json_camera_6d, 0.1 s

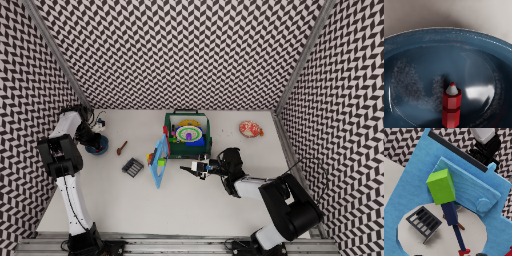R -31 134 753, -99 -11 11, 12 -99 11, 35. L -492 97 991, 0 64 77, 96 21 -18, 29. Camera 870, 0 -64 -77
{"right": {"position": [-0.031, 0.134, 0.753], "rotation": [-0.094, -0.120, -0.988, 0.124, -0.986, 0.108], "gripper": 0.035}, "left": {"position": [-0.492, 0.097, 0.991], "rotation": [0.278, -0.736, 0.617, 0.960, 0.213, -0.180], "gripper": 0.029}}

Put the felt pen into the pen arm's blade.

{"right": {"position": [-0.031, 0.135, 0.753], "rotation": [-0.072, -0.247, -0.966, 0.136, -0.962, 0.236], "gripper": 0.036}, "left": {"position": [-0.492, 0.105, 1.003], "rotation": [0.293, -0.732, 0.615, 0.956, 0.232, -0.180], "gripper": 0.029}}
